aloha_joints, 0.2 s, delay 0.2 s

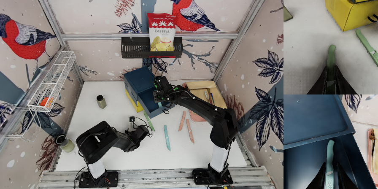R joints 38 109 97 -41 17 19, 427 -38 191, 63 12 -77, 21 -98 2, 29. L joints -49 98 29 15 -40 -41, 289 130 13, 77 8 -63, 10 -100 -1, 17. Camera -133 85 883, 64 -2 -77, -2 -100 1
[-0.857, 1.718, 0.512, 0.262, -0.691, -0.720, 0.18, 0.671, 1.906, 1.695, -0.711, 0.302, 0.329, 0.30]

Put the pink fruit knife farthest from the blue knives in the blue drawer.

[-0.784, 1.466, 0.668, -0.114, -0.628, -0.666, 0.00, 0.731, 1.670, 1.686, -0.904, 0.363, 0.374, 0.30]
